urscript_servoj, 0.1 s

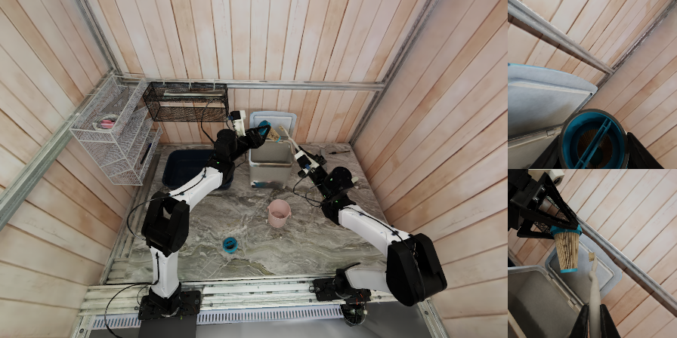R joints 14 75 40 46 -11 -38, 406 -175 323, 90 41 17, 22 -74 63, 9. L joints -30 115 93 29 20 -44, 504 -52 345, 64 -76 11, -63 -43 65, 56. Camera -92 52 865, 61 -8 -79, -9 -100 3
servoj([0.2427, 1.3148, 0.7042, 0.8031, -0.1871, -0.6704]) # right
rq_move(230) # right
servoj([-0.5242, 2.0083, 1.6234, 0.5084, 0.3527, -0.7662]) # left
rq_move(97) # left

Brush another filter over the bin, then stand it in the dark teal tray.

servoj([0.2736, 1.3148, 0.7060, 0.8196, -0.2136, -0.6584]) # right
rq_move(255) # right
servoj([-0.5788, 2.0059, 1.6178, 0.4918, 0.2688, -0.7297]) # left
rq_move(212) # left
